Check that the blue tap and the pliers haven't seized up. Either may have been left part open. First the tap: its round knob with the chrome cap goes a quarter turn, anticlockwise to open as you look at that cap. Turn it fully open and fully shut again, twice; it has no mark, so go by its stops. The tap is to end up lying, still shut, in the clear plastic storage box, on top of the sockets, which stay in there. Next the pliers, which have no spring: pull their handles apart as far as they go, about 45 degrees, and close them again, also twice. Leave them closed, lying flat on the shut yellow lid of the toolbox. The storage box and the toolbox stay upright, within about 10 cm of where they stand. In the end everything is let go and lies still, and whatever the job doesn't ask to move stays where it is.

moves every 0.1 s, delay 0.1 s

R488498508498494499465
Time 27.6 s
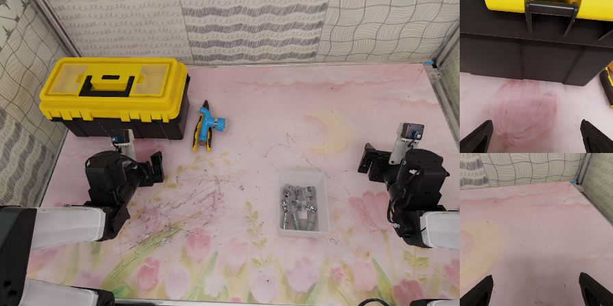C560 R585658343520541589598500478093 L430663344501550586600498500093

R476497516496489499465
R467495523495484498482
R460495525495481498500
R458500521493480497500
R457504517492479497500
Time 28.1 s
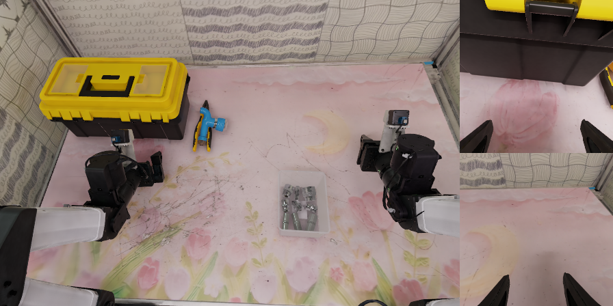C560 R575655351507545589600497494059 L430663344501550586600498500093

R455504516493478497500
R455504515493478497500
R454504513494477497500
R453504512494477498500
R452504510495476498500
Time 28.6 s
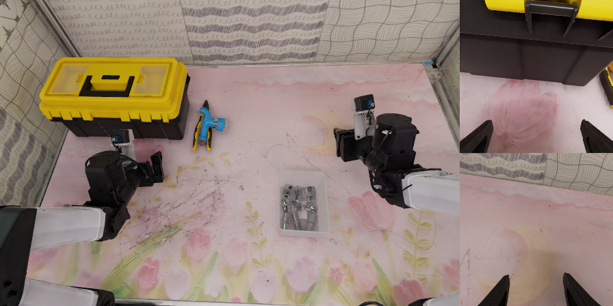C560 R559656359485551585598495520059 L430663344501550586600498500093

R452505509495476498500
R451505507495475497500
R451505507496475497500
R451505505497474497500
R451506504497474497500
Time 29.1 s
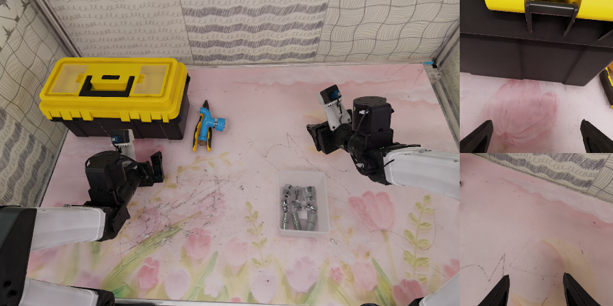C560 R541657364464555575588494547059 L430663344501550586600498500093

R451507502497474497500
R451506501497474497500
R451506500498473496500
R451507499498473496500
R452508498498473496500
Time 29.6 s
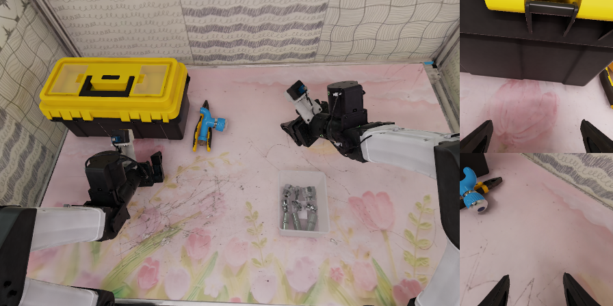C560 R523657368445558561570491571059 L430663344501550586600498500093

R452510496498473495500
R453510495498473495500
R453510494498472495500
R457510493497474495500
R463511492497476495500
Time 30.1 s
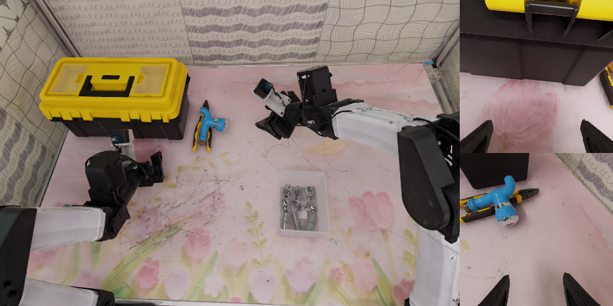C560 R505658372433561543544486589059 L430663344501550586600498500093

R470512490496480496500
R480511489496485497500
R484511489495488497500
R485510490496489498500
R484508493497490498500
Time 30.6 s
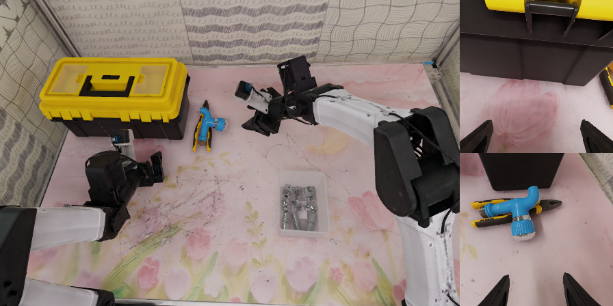C560 R497660372430564531528485595059 L430663344501550586600498500093

R485508492497490499500
R486508492496491499500
R487507493496492499500
R487507493496492499500
R487507492496492499500
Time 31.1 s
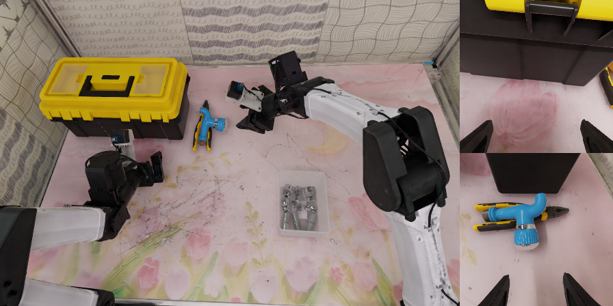C560 R493660373429566526520484597059 L430663344501550586600498500093

R490507491496493500500
R493508490496495500500
R496508491496496501500
R496507492496497501500
R496507493496497501500
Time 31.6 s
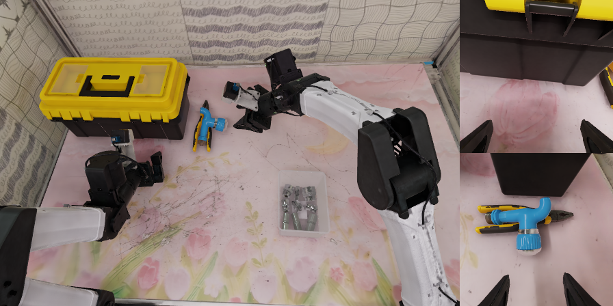C560 R492660372429567523517484597059 L430663344501550586600498500093

R496507493496497501500
R496506494497498501500
R497503496
R497499498
R499499499
